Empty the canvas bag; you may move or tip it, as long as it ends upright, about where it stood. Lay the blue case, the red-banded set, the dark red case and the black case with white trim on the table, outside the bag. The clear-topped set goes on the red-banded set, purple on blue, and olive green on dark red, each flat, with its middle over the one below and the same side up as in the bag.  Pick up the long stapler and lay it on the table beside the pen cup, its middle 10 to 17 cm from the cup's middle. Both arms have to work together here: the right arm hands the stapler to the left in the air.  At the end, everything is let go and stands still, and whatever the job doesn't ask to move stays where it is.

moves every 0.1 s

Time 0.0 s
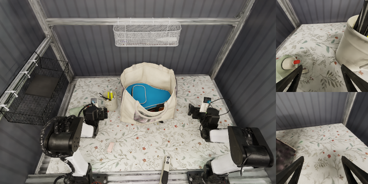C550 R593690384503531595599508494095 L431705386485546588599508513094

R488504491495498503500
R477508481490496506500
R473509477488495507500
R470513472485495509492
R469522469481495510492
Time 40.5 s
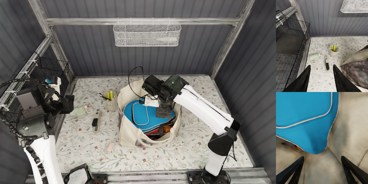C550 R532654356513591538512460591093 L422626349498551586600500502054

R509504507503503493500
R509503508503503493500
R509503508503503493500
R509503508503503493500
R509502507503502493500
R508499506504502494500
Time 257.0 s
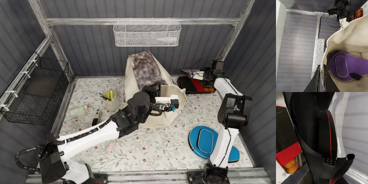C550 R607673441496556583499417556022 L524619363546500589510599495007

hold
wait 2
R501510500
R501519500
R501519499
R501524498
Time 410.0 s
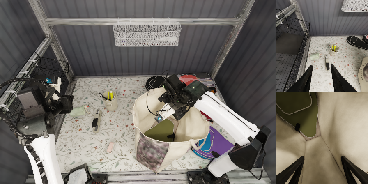C550 R538659356489592537433466566093 L422627350498552585600500502044

R494512522508499500500
R494515523507499499500
R494517524507499499500
R494514523507499500500
R496518522507499499500
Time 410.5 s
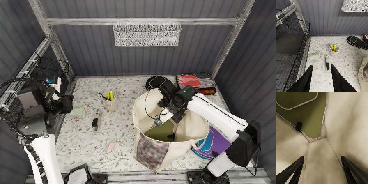C550 R541673358498595532431475568093 L422627350498552585600500502044

R496519523507499499500
R495513521508498500500
R496516522507498499500
R497519521507498499500
R496511520508498500500
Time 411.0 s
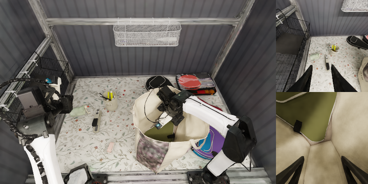C550 R544685360505596529430483569093 L422627350498552585600500502044

R497515519507498500500
R498516520507498499500
R496511519508498500500
R497513519507498500500
R496511519508498501500
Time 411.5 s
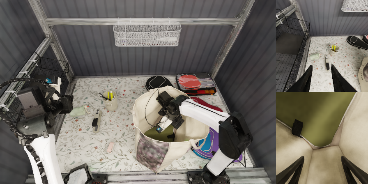C550 R547696360511596526429489570093 L422627350498552585600500502044

R496512520507499500500
R494506519507498501500
R493503519508498501500
R493501519508498502500
R494502518508498501500
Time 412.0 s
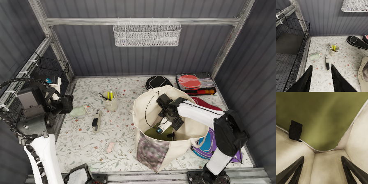C550 R548701361514596526429491570093 L422627350498552585600500502044

R495503516506498501500
R497504514506498500500
R497503513505498500500
R498504512504498499500
R499504512504499499500
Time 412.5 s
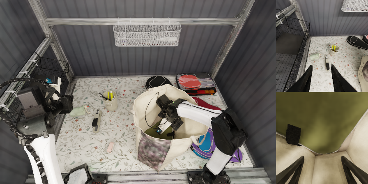C550 R548704362514595527429490570093 L422627350498552585600500502044

R499504511504499499500
R499501510504499499500
R498499509504499499500
R498497510504499500500
R498497509504499500500
R498497509504499500500
R498497509504499500500
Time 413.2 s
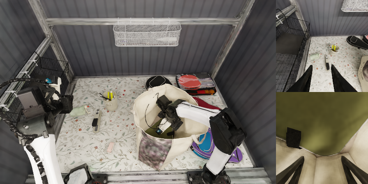C550 R549706363514595527429491570093 L422627350498552585600500502044

R498497509504499500500
R498497508504499500500
R498496506503499500500
R498496505
R497497503
